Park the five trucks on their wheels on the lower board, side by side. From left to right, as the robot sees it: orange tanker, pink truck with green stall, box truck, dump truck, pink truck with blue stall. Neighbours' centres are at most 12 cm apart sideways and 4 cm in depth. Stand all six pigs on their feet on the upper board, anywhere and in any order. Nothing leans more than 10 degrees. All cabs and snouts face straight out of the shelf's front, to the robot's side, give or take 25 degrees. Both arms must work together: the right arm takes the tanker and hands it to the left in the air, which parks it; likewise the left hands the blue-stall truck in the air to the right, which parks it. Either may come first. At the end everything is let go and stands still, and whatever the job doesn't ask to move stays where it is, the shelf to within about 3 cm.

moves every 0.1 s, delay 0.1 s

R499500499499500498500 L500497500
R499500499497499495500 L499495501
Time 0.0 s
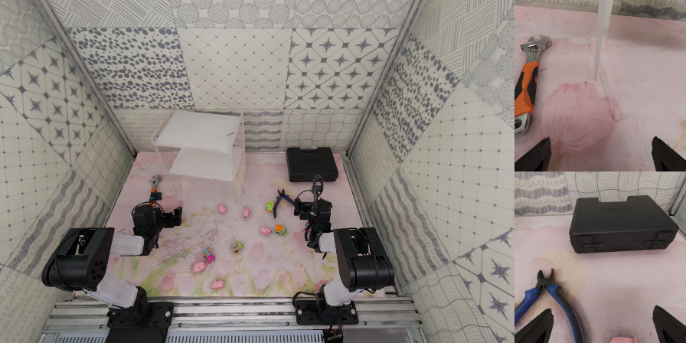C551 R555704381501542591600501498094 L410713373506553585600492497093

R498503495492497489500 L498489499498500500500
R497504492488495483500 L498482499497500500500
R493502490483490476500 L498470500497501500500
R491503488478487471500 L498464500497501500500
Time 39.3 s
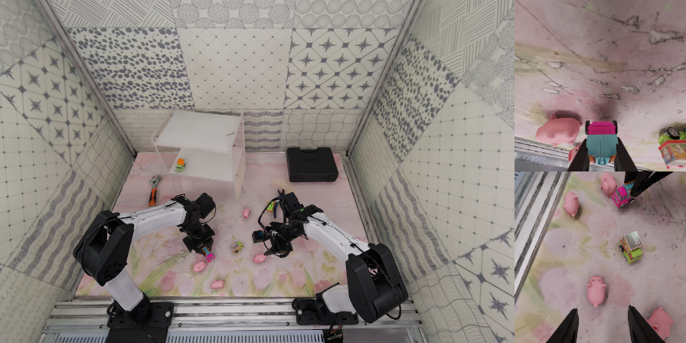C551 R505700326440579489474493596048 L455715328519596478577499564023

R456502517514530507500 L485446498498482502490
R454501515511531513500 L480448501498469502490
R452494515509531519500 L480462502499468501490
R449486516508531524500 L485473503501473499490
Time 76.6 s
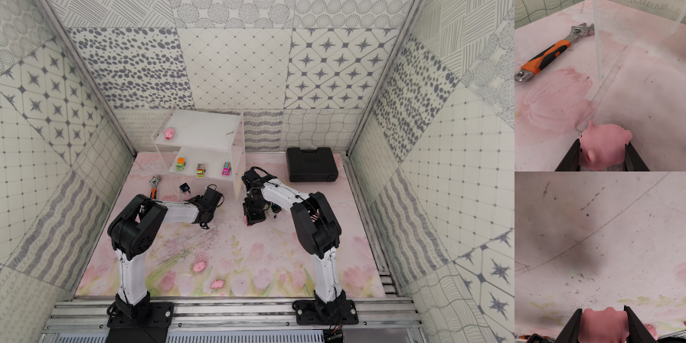C551 R491714360468595494527503404039 L425717384441552562574504567037

R493504498495500503500 L497489505506498503500
R494504499496500503500 L497490504506498502500
R494505499496500502500 L497492503505498501500
R495505500497499502500 L498494502504498501500
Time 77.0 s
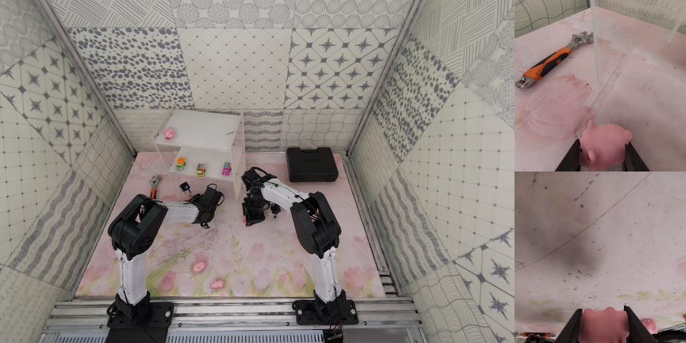C551 R490714360466594492526501404039 L425715385439548563573503568037

R497503500 L499497500
hold
hold
hold
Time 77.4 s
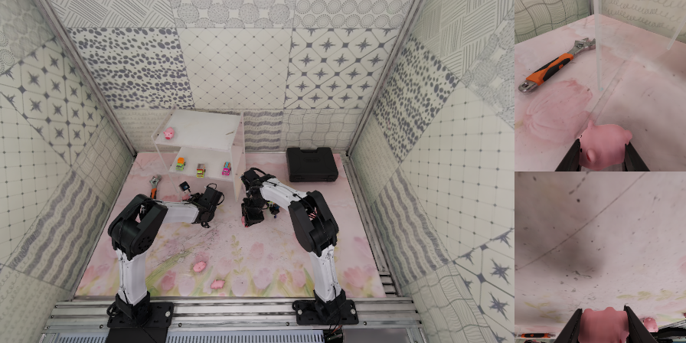C551 R489715360465593490526499403039 L424714386438546564572502569037

hold
R500505501 L501504500501500498500
R501511501502498501500 L502507501502499498500
R501516502502498502500 L502512501504499497500
R501522502502497503500 L502517501504498497500
R502524501501497503500 L501519500503499498500
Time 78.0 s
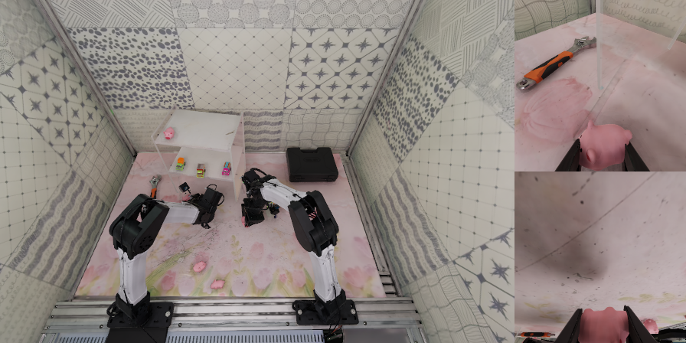C551 R489717360464593490527501404039 L424716386438546564572501569037

R503524500501498502500 L501517501503499499500
R503519499 L501513501
R502514498500499500500 L501509501501499499500
R501509498 L502505500
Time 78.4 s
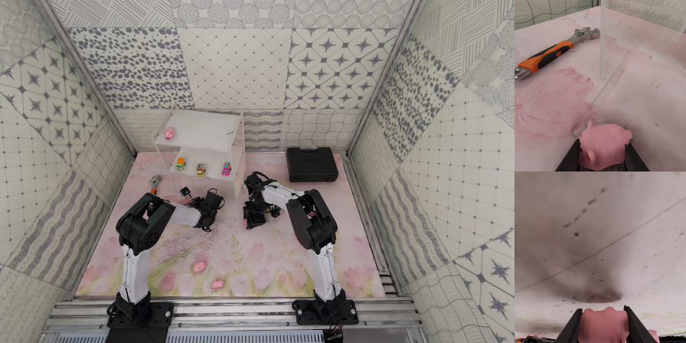C551 R490722360462592490528501404039 L424721385437545564571500570037

R501508498 L501503500
R501506498 L501502500
R501505498 L501502500499500500500
R501504499500500500514 L501502500499500501514
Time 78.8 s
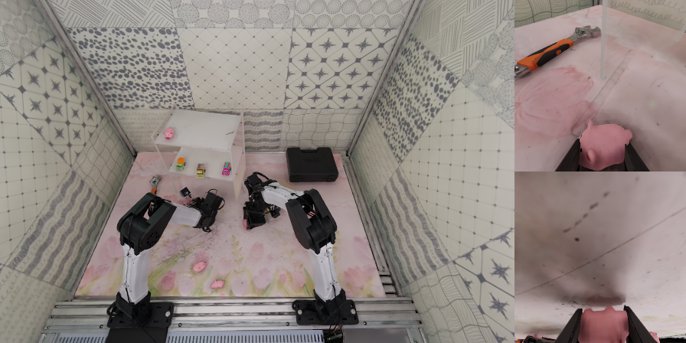C551 R490723360462592490528501404039 L424722385437545564571499570036

R501503499 L501502500499501501505
R501503499500500499520 L501502500499501501522
R501503499500500499511 L501501501499501500517
R501502499500500499506 L501501501499501500512
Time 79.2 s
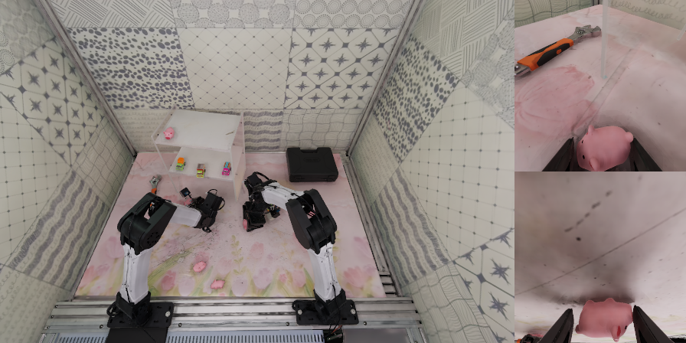C551 R490723360462592490528501404059 L424722385437545563571500570057

R501502499
R501502499 L503498499
R501502499 L505494497498501501500
R501499499 L510485494
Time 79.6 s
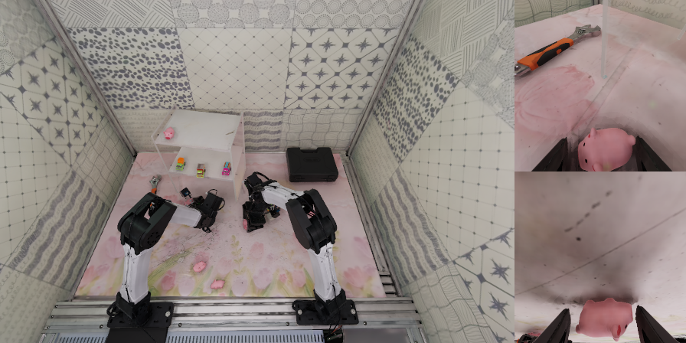C551 R490723360462592490528501404062 L424722385437545563571500570063

R501495499 L513476492
R501484499 L516464486500500501500
R501474498 L515454480501499501500
R502460498499501499500 L509456479492502494500
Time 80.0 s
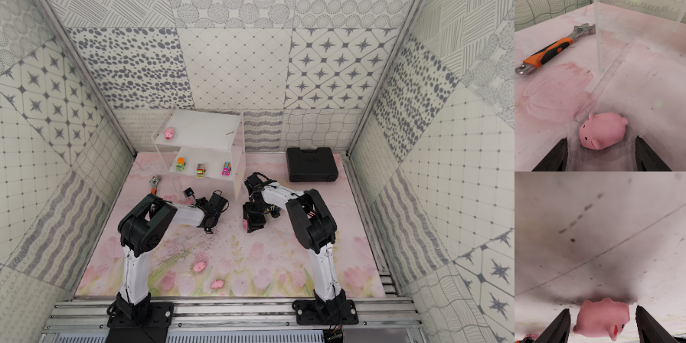C551 R490722360463592489528500404062 L428719382437547562573506569063

R502449497 L505465479482506487500
R497446483499491497500 L500478487478515480500
R492450469499481494500 L498490495478522475500
R484466453498467492500 L495495498482531477496
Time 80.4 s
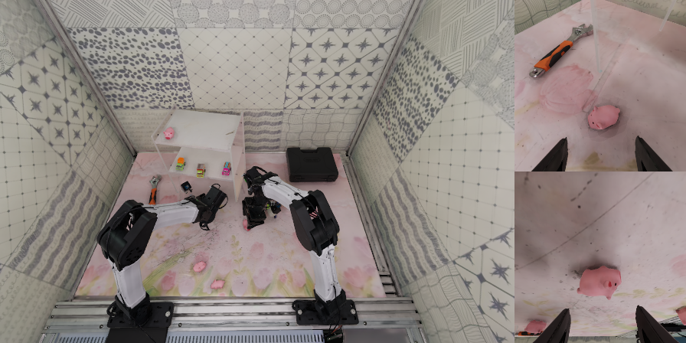C551 R490712359465593486531498405062 L430708378448560560577504563063

R478481438497457492500 L497497499487537479500
R477490433498451495500 L501494502495543483494
R478496435499449498500 L504489507502546486500
R478501437499449501500 L507489510508548490494
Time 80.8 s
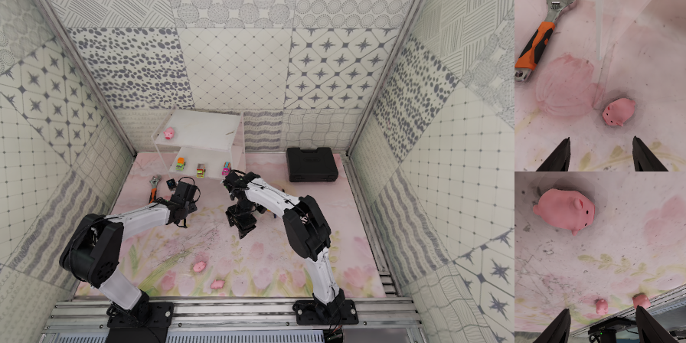C551 R480706342477594473566495425062 L422710375476577559591497541057

R476501439500449504500 L509488511512550493500
R476504437500450505500 L514487513518552496500
R478507436499450505500 L517484515522554498500
R483508441499455504500 L520483516525553498500
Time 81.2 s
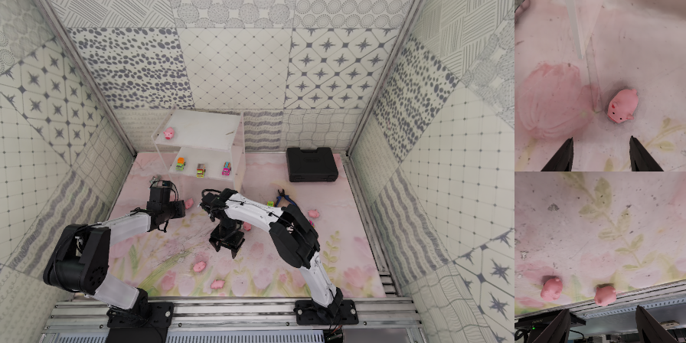C551 R472708321490593464595498468062 L418713375506577564599490503053

R488508447498460503500 L521484516527552499500
R494505462499470502500 L521491511524546498500
R497502473499478502500 L520493506522541498500
R499499486500487501500 L519489504519532497500
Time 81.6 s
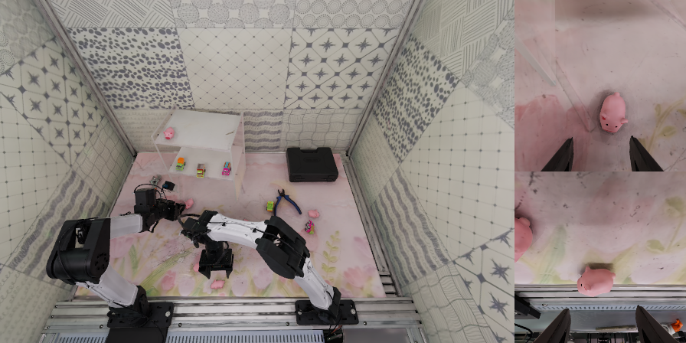C551 R467711304502592460600501506062 L418715378534567566592492462053

R501498494500492500500 L517485504517525497500
R501498497500495499500 L514482504514517497500
R501497498500497499500 L511482504511512497500
R501497498 L509483504509508497500
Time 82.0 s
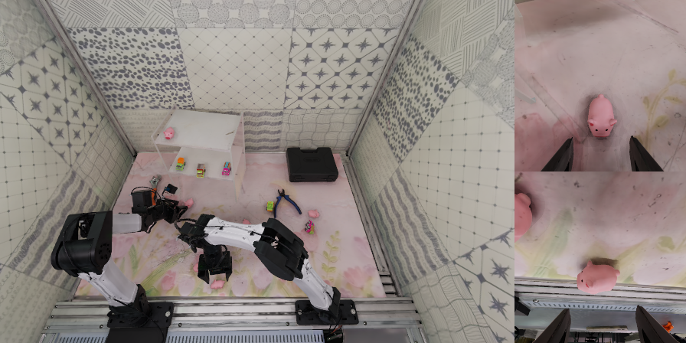C551 R467712302504592460599502514062 L421716378547561564583495444053

R502496498 L507485504507506497500
R501497498 L506485504507505497500
R501498498 L505487504506504497500
R500499498 L503489503504503498500
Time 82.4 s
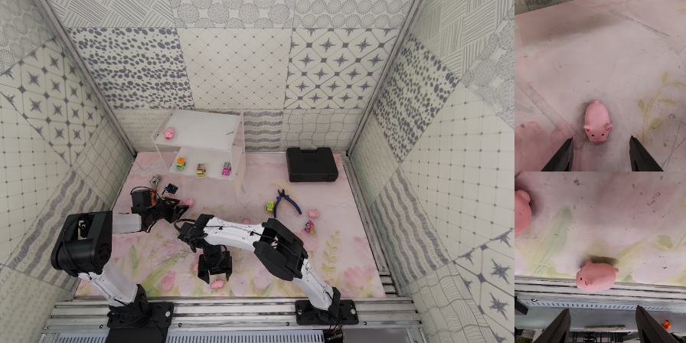C551 R467711302505592460599501515062 L422714379550558564580496441053

L502492502503502498500
L501495502
L500496502
L499497501
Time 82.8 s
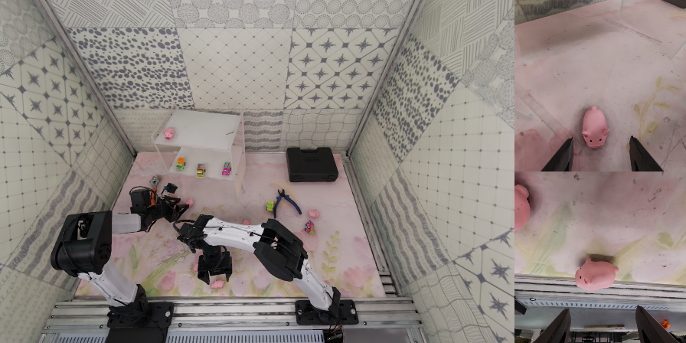C551 R467711301505592460599501516062 L423712379553555565579496438053

L499498501
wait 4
R498501501501500501500 L500501503500496502500
R495503501 L501503506501493503500
R493509502502500501500 L500505511503490504500
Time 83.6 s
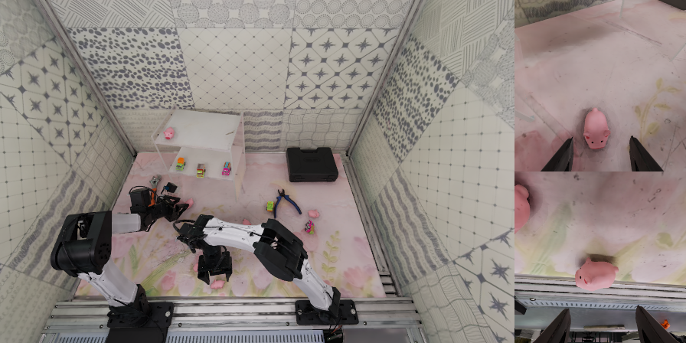C551 R467711301505592460599501516062 L422712380552554566579497439053

R491515502503500502500 L500509513504487504500
R493522501503501501500 L501517510502489502500
R496526501 L502526507499491501500
R499529500 L503531506497493500500
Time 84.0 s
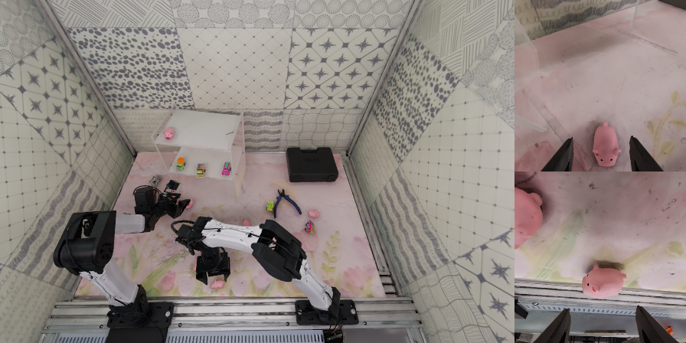C551 R465714301504593462599503517062 L423711384545551573584504445053

R500530500 L505530505497496500500
R500528500 L505526505498497500500
R501525500 L505523506499497500500
R502519499500501499500 L504518505499497500500
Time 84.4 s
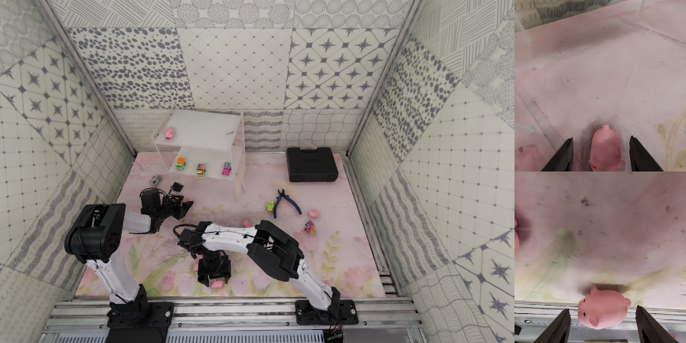C551 R466720301504593463599502516062 L425718386543553573585504447053

R503515499 L503516504498498500500
R503511499 L501512502498498500500
R504509498499501498500 L501512500497498500500
R503507499 L500512498497498500500
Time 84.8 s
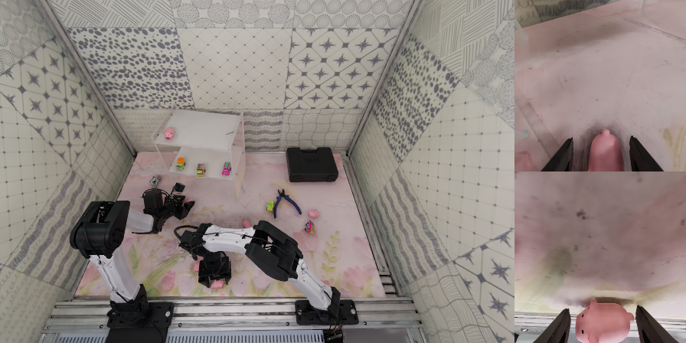C551 R465723301504593463599502516062 L425720388543552574585504448053

R503506499 L499513497496498500500
R502505499 L499513496496499500500
R502503499499500499500 L499513495496499500500
R501502499499500499487 L500513495496499500483
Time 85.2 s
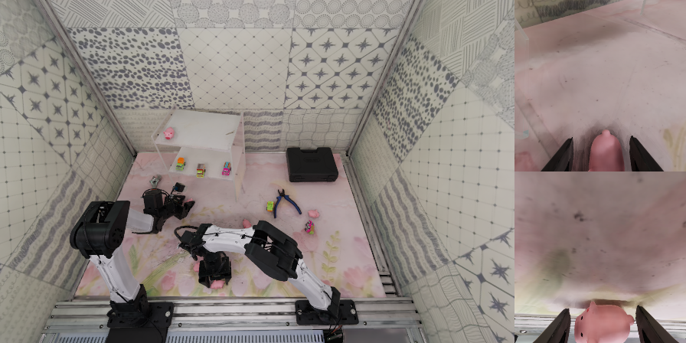C551 R466723301504593463599502516062 L425720388543552574585504448053

R501501499499500499487 L500514495496500500483
R501501499499500499476 L500513494496500500475
R501501499499500499483 L500513494496500499483
R501502499499500499491 L500514494495500499491
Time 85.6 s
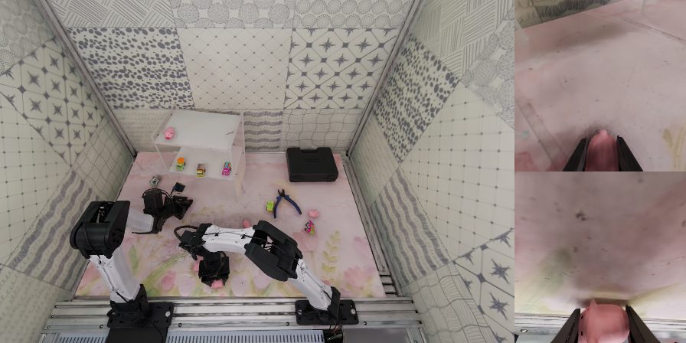C551 R466723301504593463599502516041 L425720388543552574585504447025

R501502499499500499494 L500513494495500499500
R501498499499500499494 L500510494495499500500
R502493499499500499494 L500505493495499500500
R502482499500500499504 L500498492494499500500
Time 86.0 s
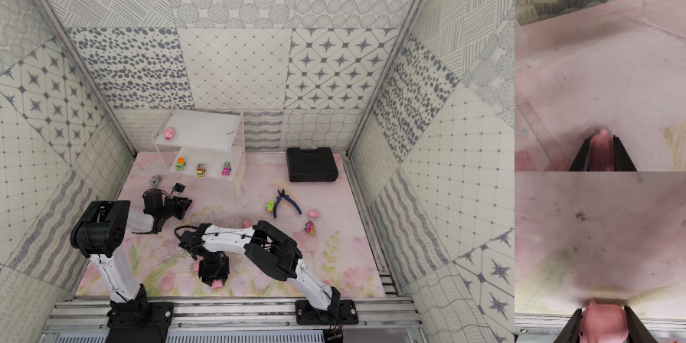C551 R466723301505593462599501516040 L425720387543553573585503447022

R503472499 L500491491493500500500
R504460506501498502500 L501479487491500499500
R505451513501496505500 L502467486491500499500
R492448538509485521500 L503450481491500498500
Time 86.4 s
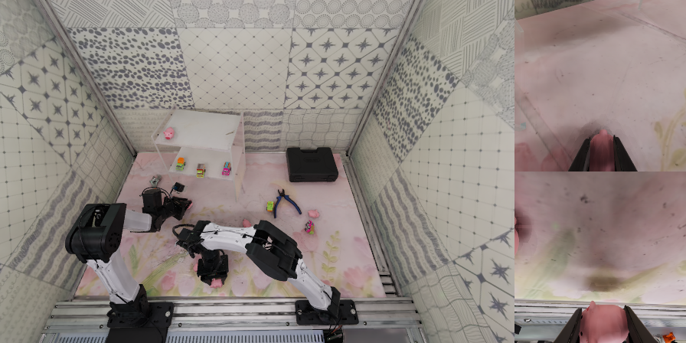C551 R466718301506592462598500517040 L425718385544557570585500447022

R478449560517475536500 L505440476489501498500
R472462568521470544500 L505427481495499500500
R467474567522468546500 L505421487500497503500
R465487560523467544500 L504418493505494504500
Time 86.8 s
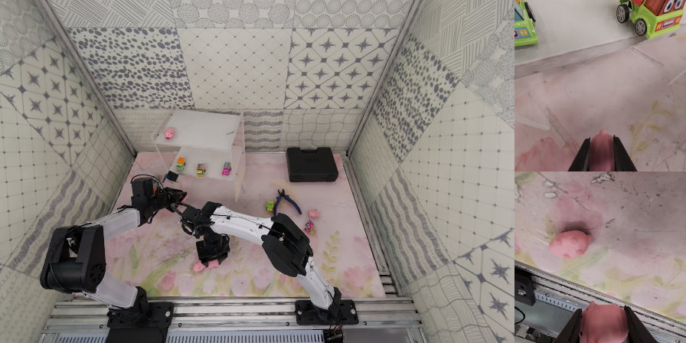C551 R461706316486595471590525537040 L426695382544556570585500447022

R464494556524467542500 L505417496508493506500
R462497555526468541500 L503415498509491505500
R461495556528469541500 L502414498509489505500
R461495556531470540500 L501413497508486503500
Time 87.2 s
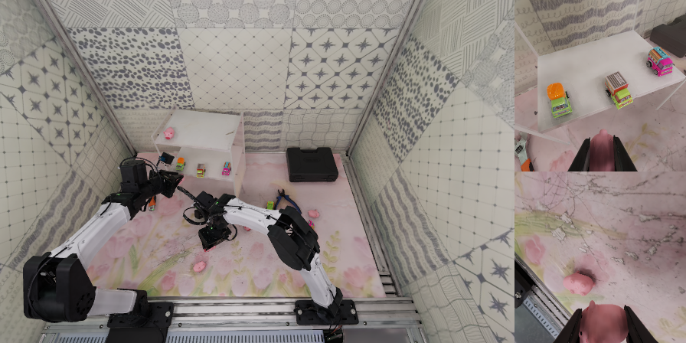C551 R455708332461590480564541565040 L429666383539549578586510451022

R462498555532471538500 L501413496507484501500
R463504555535471537500 L500424498501481498500
R464507555537471536500 L498435500496478496500
R467506550537473533500 L497466506488478495500
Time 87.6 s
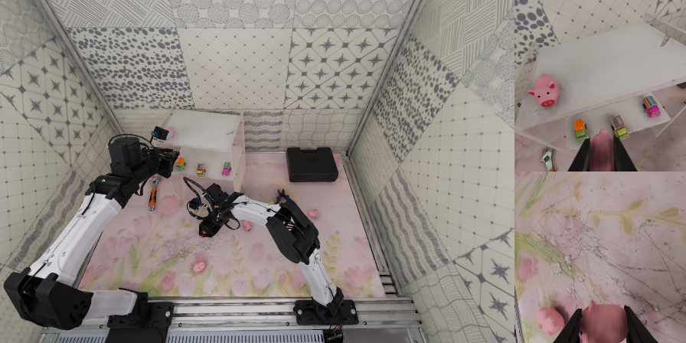C551 R447712347438578490531536588040 L433635385530539587591515461022

R470500547536475531500 L497497510482478494500
R475495536531480527500 L495520509479481496500
R479491528526484523500 L495526505481485497500
R484485520520488518500 L494517499488489498500
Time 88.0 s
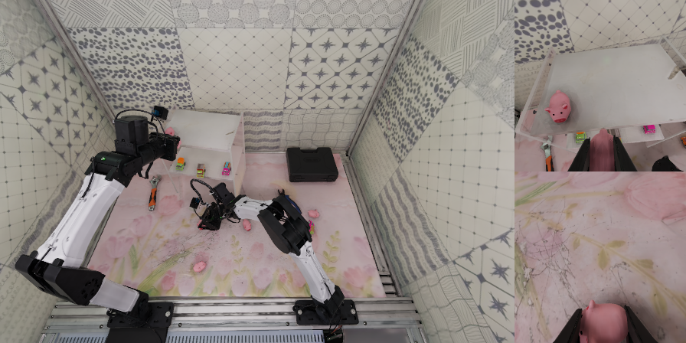C551 R441719359424565495506515599040 L434629390519549585597506475022

R488483513514492514500 L494507496494492499500
R491483510510495511500 L495499495498495499500
R493485508507496509500 L497495497500496500500
R495488507505497508500 L498494498501497500500
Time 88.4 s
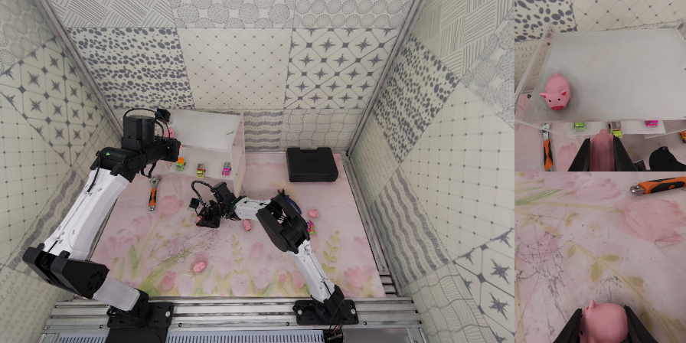C551 R438718361420559496499505600040 L433634389515556582598503480022

R496489506504498507500 L498493499501497500500
R496489507503498507500 L498495499
R497491506503499506500 L499497499
R498494504502499504500
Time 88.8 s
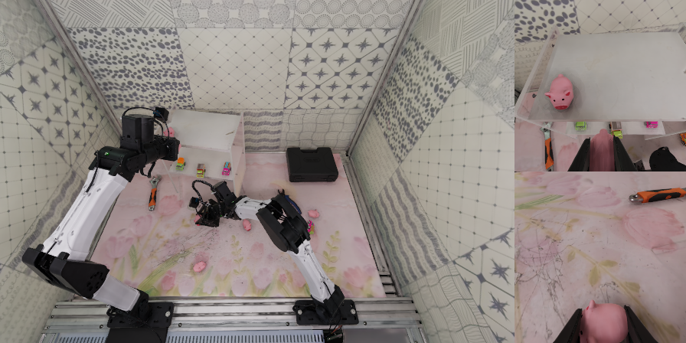C551 R437716362418556496497503600040 L433632389513555582598503482022

R498497502
hold
hold
hold
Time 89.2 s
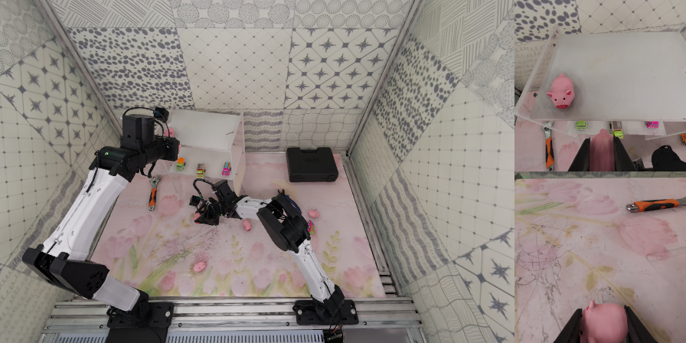C551 R437715363416554496496501600040 L433632389513555582599503483022

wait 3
R501506500501502500500 L501500509501501499500
R502512501501503500500 L503500517
R502519502502504499500 L504499527501501497500
R503523503502505498500 L505499534502502496500
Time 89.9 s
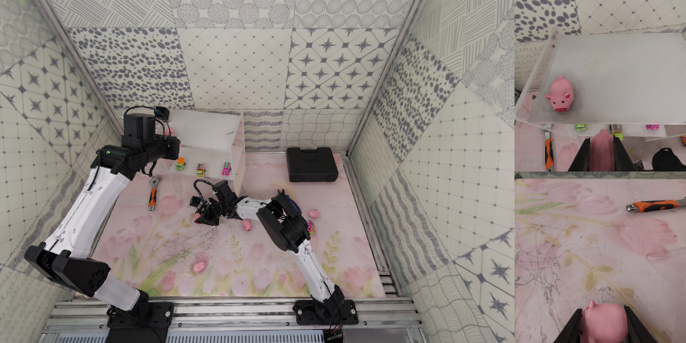C551 R437716363415553497496500600039 L434632391513555582598503483022

R503521502501505498500 L504500537503502496500
R504517502500504498500 L505500537504501496500
R503510502499503498500 L506501535504501497500
R503507501499503498500 L506503532504501497500
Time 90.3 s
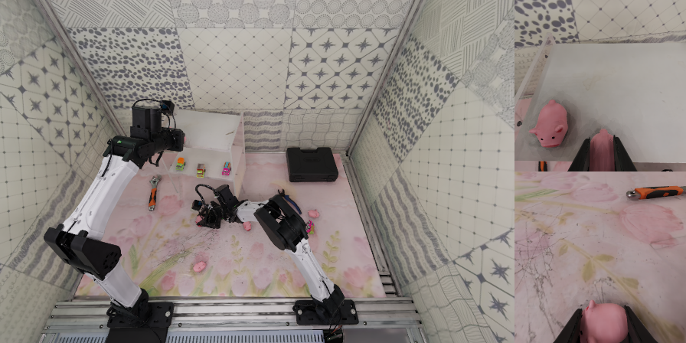C551 R438721363416554499498499600039 L435634402514555582598501482022

R502505500499502498500 L503505524503501498500
R501503500 L501506518
R501502500499502499514 L500504511
R500501500 L500504508501501499500
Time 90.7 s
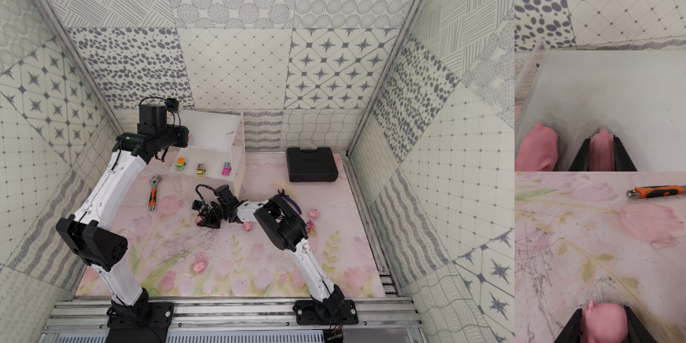C551 R438721363416554499498499600041 L436636407515554583598500482022

R500501500499501500520 L500506506
R500500500499501500511 L500507505
R500500500499501500506 L501507504499500500506
L502507504499500501506
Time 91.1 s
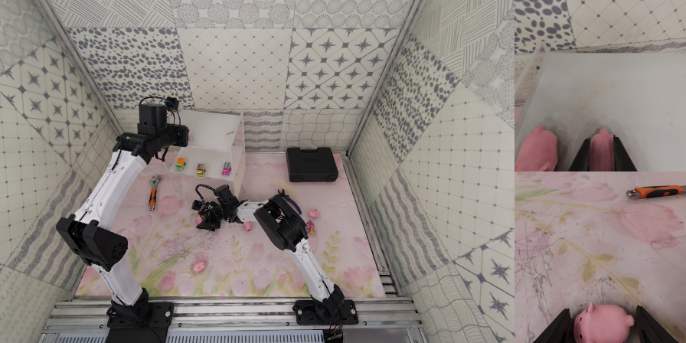C551 R438721363416554499498499600062 L437636408515553583598500482023

R501496500 L502507503499500501529
R503492500 L502507503499500501525
R508485497498499500500 L500506503499500501513
R513478494498498500500 L500507503
